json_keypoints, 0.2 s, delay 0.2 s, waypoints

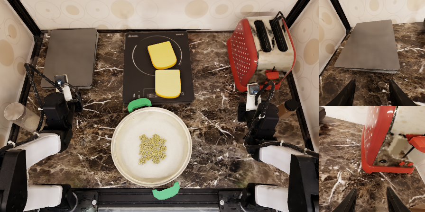R 358 -343 80, 89 -13 -43, -3 -97 24, 48. L 385 335 95, 88 19 -44, 14 -98 -15, 54. Camera -6 -8 847, 40 0 -92, 0 -100 -1
{"right": {"points": [250.7, -327.4, 132.3, 358.6, -309.7, 72.2, 356.8, -376.2, 88.3]}, "left": {"points": [280.0, 312.6, 147.8, 390.5, 299.1, 89.7, 380.3, 371.9, 100.8]}}

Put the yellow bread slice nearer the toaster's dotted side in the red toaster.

{"right": {"points": [218.4, -322.2, 139.1, 327.7, -290.9, 89.5, 337.8, -346.4, 116.0]}, "left": {"points": [295.6, 287.5, 189.8, 391.5, 249.8, 118.0, 403.2, 321.1, 134.5]}}
